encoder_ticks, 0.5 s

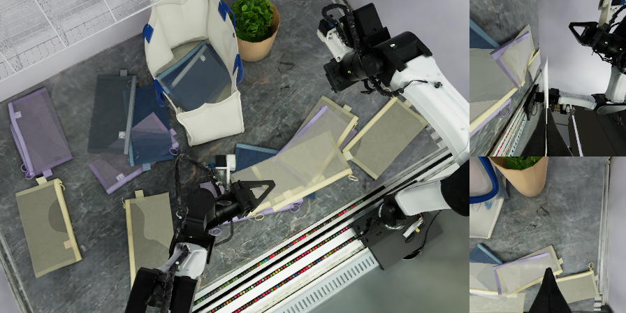R joints -3 86 76 -58 -1 -4, 349 -322 180, 39 -1 -92, 1 -100 1, 0. L joints -43 103 33 57 49 -80, 205 -62 125, -6 -99 -15, 2 -16 99, 2. Camera 102 87 1010, 22 -13 -97, -51 -86 0
2017,3021,2913,1392,2038,1999,0,1559,3225,2420,2695,2602,1141,2

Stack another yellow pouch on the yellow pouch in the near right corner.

2014,3020,2931,1412,2026,2004,0,1560,3223,2418,2695,2603,1141,0
